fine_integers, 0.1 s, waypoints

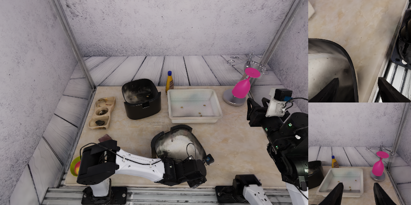R 215 -304 420, 100 1 -9, 1 -100 -1, 46. L 86 -125 107, 35 -61 -71, -90 -42 -8, 60. Camera -176 53 880, 65 2 -76, 0 -100 -3
21472,-30374,41999,-23066,-2,-21172,4639,8552,-12500,10683,21952,-14452,9654,6048

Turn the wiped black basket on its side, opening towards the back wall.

21519,-30314,42005,-23110,-47,-21096,4670,8740,-12015,10172,22152,-14321,9722,5996
